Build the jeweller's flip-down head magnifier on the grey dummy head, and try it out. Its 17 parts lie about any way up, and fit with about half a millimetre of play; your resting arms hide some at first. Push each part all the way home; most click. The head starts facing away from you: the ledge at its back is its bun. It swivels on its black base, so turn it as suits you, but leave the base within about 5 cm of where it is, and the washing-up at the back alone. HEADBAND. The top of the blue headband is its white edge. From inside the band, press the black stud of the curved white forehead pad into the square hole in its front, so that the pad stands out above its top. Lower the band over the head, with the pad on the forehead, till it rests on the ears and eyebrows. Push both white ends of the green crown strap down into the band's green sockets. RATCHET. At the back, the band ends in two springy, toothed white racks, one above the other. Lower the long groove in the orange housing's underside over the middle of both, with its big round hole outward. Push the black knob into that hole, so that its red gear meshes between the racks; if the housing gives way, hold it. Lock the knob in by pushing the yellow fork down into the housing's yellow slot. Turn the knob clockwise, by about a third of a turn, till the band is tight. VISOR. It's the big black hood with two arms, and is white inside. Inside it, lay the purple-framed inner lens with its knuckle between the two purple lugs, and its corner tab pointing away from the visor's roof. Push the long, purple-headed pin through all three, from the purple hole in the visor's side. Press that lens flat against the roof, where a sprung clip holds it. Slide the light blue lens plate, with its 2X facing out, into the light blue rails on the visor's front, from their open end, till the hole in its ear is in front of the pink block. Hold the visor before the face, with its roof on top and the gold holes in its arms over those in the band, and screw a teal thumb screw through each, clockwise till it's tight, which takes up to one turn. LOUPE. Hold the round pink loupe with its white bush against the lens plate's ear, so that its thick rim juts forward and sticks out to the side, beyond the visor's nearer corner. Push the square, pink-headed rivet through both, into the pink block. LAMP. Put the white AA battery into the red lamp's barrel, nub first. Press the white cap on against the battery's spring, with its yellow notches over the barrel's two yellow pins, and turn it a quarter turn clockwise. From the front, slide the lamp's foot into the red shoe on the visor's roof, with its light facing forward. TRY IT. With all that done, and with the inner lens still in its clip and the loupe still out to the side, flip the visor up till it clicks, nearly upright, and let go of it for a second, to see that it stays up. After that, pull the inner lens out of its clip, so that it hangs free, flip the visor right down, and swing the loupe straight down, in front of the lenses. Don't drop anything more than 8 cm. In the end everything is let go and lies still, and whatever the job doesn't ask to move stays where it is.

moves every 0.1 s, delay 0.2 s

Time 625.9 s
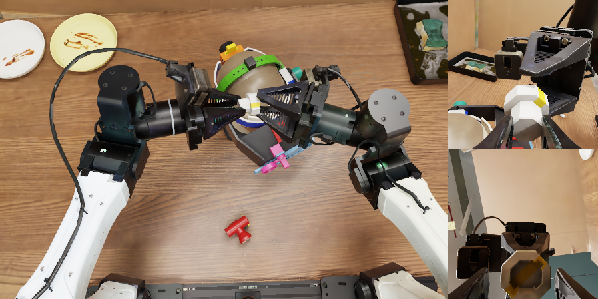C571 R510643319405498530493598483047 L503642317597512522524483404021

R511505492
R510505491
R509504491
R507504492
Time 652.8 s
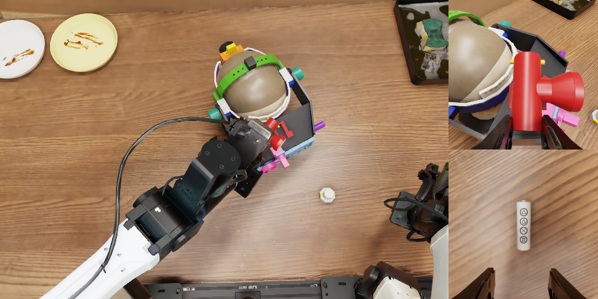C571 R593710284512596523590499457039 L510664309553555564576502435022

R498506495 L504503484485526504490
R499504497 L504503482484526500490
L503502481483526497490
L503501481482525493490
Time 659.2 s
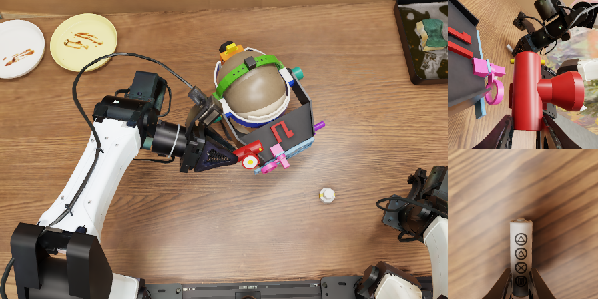C571 R593720284510598520590500457013 L500667304593533484511435425022

R494472528510476492490
R492472530511474491490
R491471531512473491490
R490470531513473491490
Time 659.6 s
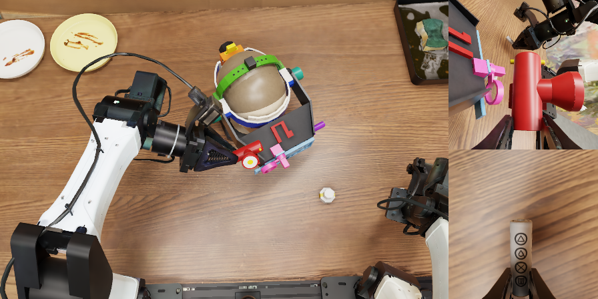C571 R593714290512595528596496473013 L500667304593534484511435425022

R489469531513473491490
R487468531513472491490
R485468530513472490490
R484468529514472490490
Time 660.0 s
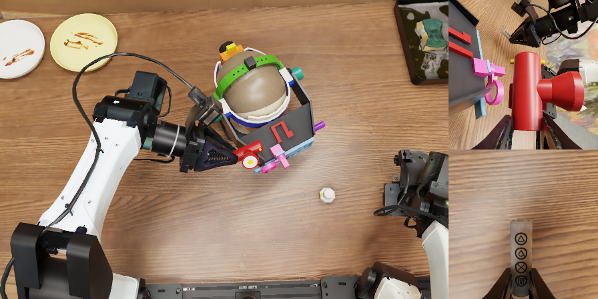C571 R590710296511592537599490494013 L500667304593534484511435425022

R483468527514473490490
R482467526514473490490
R481467526514473490490
R480467525514473489490
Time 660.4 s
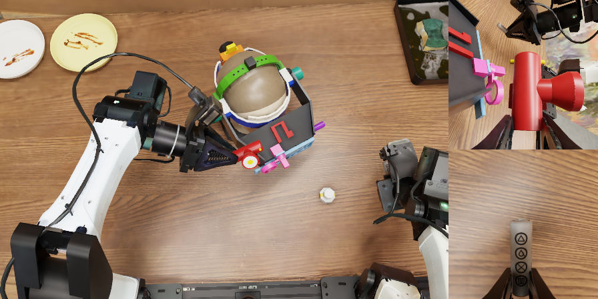C571 R586705303508587549595479521013 L500667304593534484511435425022

R479467524514473489490
R478466522514474489490
R477465521515474489490
R476465521516474488490
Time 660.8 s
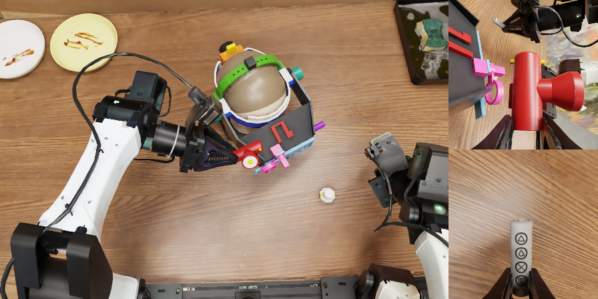C571 R581700309503581558585467542013 L500667304593534484511435425022

R475465519516474488490
R475467516515474488490
R474468514515475488490
R473468514515475488490
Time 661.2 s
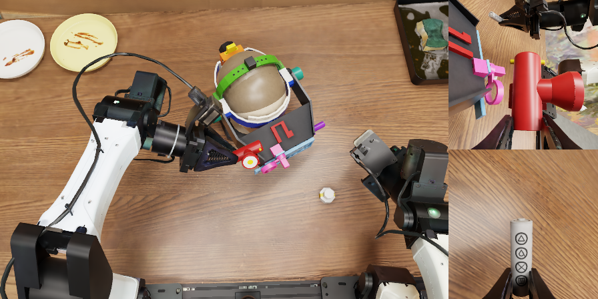C571 R574694314497574568568452556013 L500667304593534484511435425022

R472469512516475488490
R472470510516476488490
R472471508516476488490
R472475505515476487490
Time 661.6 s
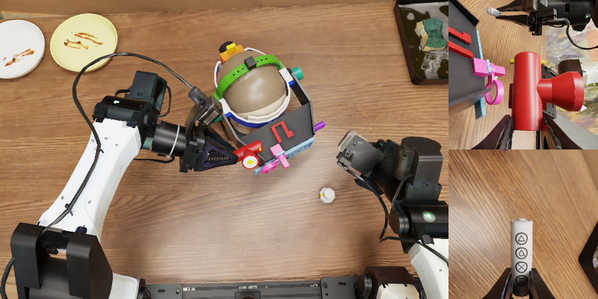C571 R567688318488565575547437562013 L500667304593534484511435425022

R471478503515477487490
R470479501515477487490
R471482499515478487490
R472484497515478487490
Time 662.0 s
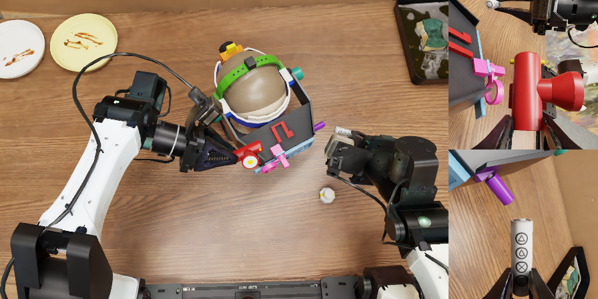C571 R561681321480556581528424559013 L500667304593534484511435425022

R471485495515478487490
R470485494515479487490
R470484493516479486490
R471485493517480486490
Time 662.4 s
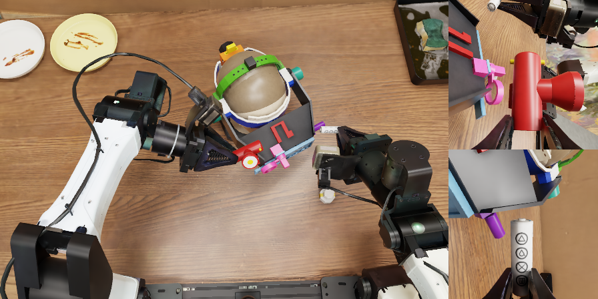C571 R551676321469545584503412548013 L500667304593534484511435425022

R472485491518480487490
R473487490518481487490
R469485488517482488490
R466484487515484489490
